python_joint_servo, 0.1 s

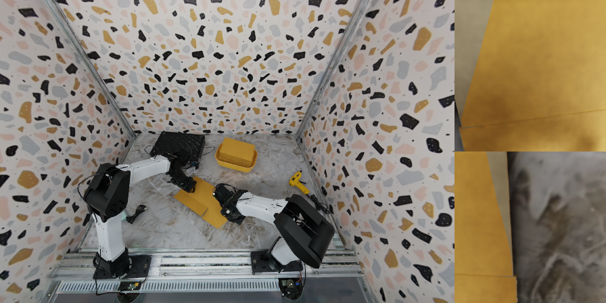R joints 45 88 41 -37 4 79, 184 -137 13, 12 2 -99, -55 -83 -9, 0. L joints -28 119 82 -50 10 6, 335 94 20, -2 -18 -98, -57 -81 16, 79. Camera -62 -91 791, 64 -3 -77, -3 -100 2
right.servo_j([0.790, 1.538, 0.723, -0.651, 0.064, 1.382])
right.gripper.move(0.000)
left.servo_j([-0.491, 2.077, 1.431, -0.872, 0.167, 0.102])
left.gripper.move(0.079)

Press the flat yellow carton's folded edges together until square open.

right.servo_j([0.785, 1.537, 0.710, -0.651, 0.052, 1.375])
left.servo_j([-0.489, 2.084, 1.424, -0.866, 0.163, 0.098])
left.gripper.move(0.080)
